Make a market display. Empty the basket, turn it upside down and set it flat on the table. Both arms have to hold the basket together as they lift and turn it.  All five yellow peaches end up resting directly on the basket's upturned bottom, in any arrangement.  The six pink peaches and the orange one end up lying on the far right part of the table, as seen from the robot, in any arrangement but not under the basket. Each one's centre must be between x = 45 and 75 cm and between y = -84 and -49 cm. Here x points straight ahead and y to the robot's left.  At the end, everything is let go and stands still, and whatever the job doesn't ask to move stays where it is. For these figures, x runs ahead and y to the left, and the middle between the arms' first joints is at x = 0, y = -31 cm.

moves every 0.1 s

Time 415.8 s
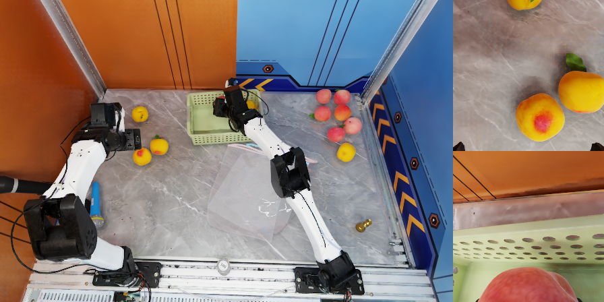C560 R489719434462557573591538517054 L411700377495584554600500509082

R502451491
R503447491500501500500
R504442491502505500500
R504436492505508500500
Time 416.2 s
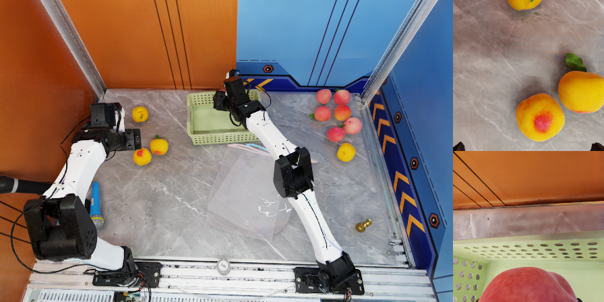C560 R491707431465559573592537515054 L411700377495584554600500509082

R505441493507510500500
R506447496508511501500
R518458500506513499500
R531467503504515498500
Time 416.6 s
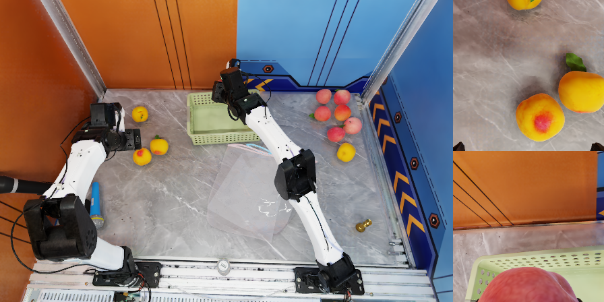C560 R492691429472554579594534510054 L411700377495584554600500509082

R542483507501516496500
R549490509499516495500
R552494512499515495500
R555499514498515495500
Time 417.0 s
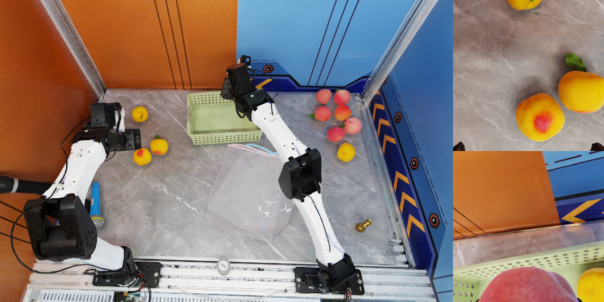C560 R504690430486557581596528497054 L411700377495584554600500509082

R554500513498514495500
R548499511499512495500
R548498510501512496500
R548498510502512496500
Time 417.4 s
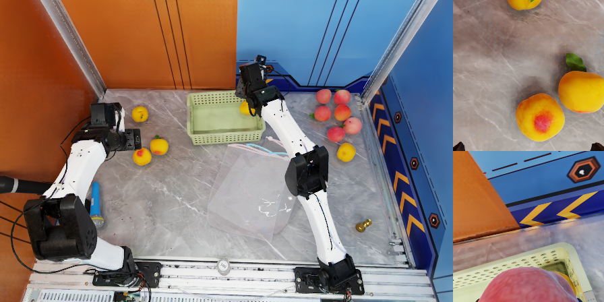C560 R519694431499562578597521485054 L411700377495584554600500509082

R550495512504512496500
R538488514506510498500
R539488515507510498500
R540489515507510498500
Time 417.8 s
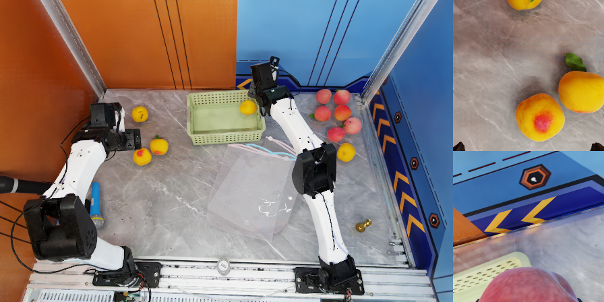C560 R531695433509563577596517476054 L411700377495584554600500509082

R546491515507511497500
R539490515507510497500
R541489515507510497500
R541489515507510497500
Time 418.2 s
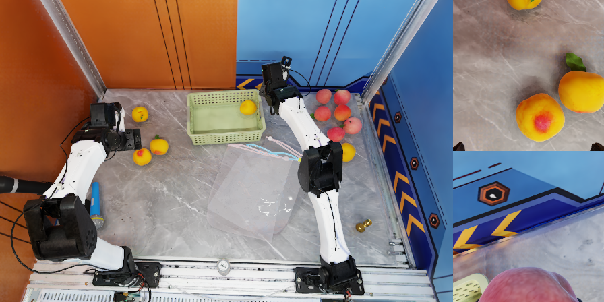C560 R543696435518562577594513467054 L411700377495584554600500509082

R545493515506511496500
R539494513506510497500
R541498513505510496500
R541504513505510496500
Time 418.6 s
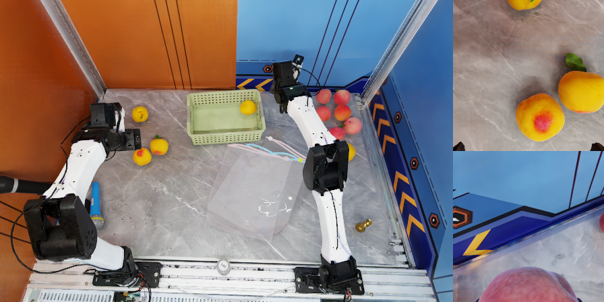C560 R555696437527559576591510460054 L411700377495584554600500509082

R545509514504511495500
R538510512504510496500
R535520512501508497500
R531535511497506497500
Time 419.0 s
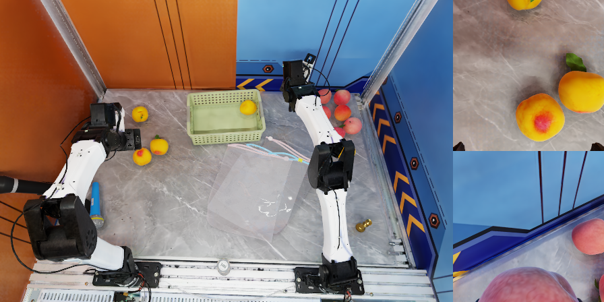C560 R566696438535557575588508453054 L411700377495584554600500509082

R527542510495505498500
R524554510493504498500
R520556509493503498500
R514544508495501499500
